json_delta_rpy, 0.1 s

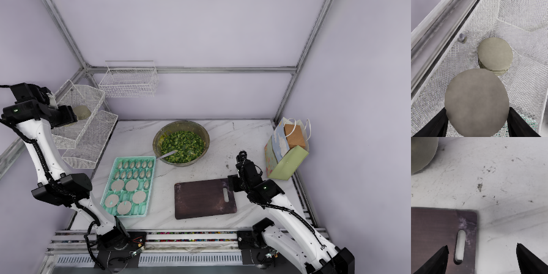R 226 -217 140, 61 11 -78, 18 -98 0, 79. L 387 520 370, 63 29 -72, 43 -90 1, 63. Camera -131 -60 876, 64 -1 -77, -1 -100 0

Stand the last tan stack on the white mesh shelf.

{"left": {"position": {"x": 0.2, "y": 0.0, "z": -5.8}, "rotation": {"roll": -0.3, "pitch": 0.9, "yaw": 0.0}, "grip": 0.65}}
